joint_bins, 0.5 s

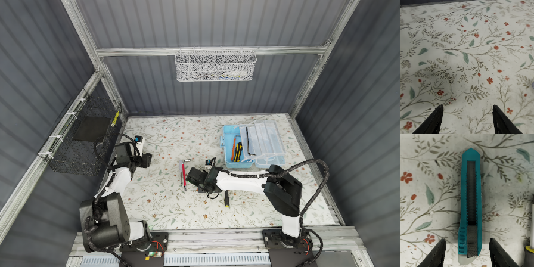R joints 62 112 76 -42 22 61, 233 20 39, 40 -1 -92, -1 -100 0, 48. L joints 14 78 43 -9 17 15, 368 346 111, 72 -12 -69, -15 -99 2, 56. Camera -122 54 884, 63 0 -77, -2 -100 -2

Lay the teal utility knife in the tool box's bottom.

128 132 123 137 128 128 140 128 128 128 129 129 128 160
